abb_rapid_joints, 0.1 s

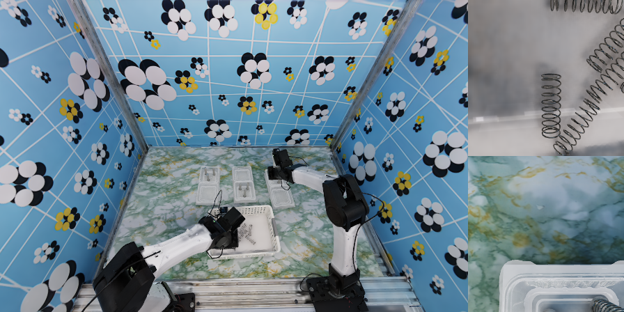R joints 16 118 80 -15 9 12, 508 -192 62, 61 1 -79, 1 -100 0, 15. L joints -53 84 50 -39 -2 -48, 186 73 70, 19 -19 -96, -9 -98 18, 30. Camera -74 84 878, 66 -7 -75, -10 -99 1
T_ROB_R: MoveAbsJ [15.8,118.5,80.0,-14.6,8.7,12.0], vmax, fine, tool0;
T_ROB_R: g_MoveTo 15.4;
T_ROB_L: MoveAbsJ [-52.8,84.4,50.3,-39.4,-2.4,-48.3], vmax, fine, tool0;
T_ROB_L: g_MoveTo 30.3;

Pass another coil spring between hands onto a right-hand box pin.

T_ROB_R: g_MoveTo 27.9;
T_ROB_L: MoveAbsJ [-52.4,85.6,50.1,-37.9,-2.4,-47.9], vmax, fine, tool0;
T_ROB_L: g_MoveTo 29.4;
